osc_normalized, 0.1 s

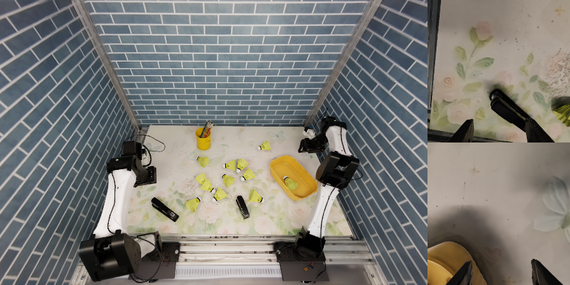R 478 -460 92, 20 16 -97, 4 -99 -16, 57. L 247 348 189, 30 5 -95, 17 -99 0, 52. Camera -122 62 883, 64 0 -77, 0 -100 0

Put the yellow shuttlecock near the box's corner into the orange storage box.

[0.001, 0.002, 0.000, 0.003, -0.001, 0.004, -0.26, 0.000, 0.000, 0.000, 0.000, 0.000, 0.000, -0.14]
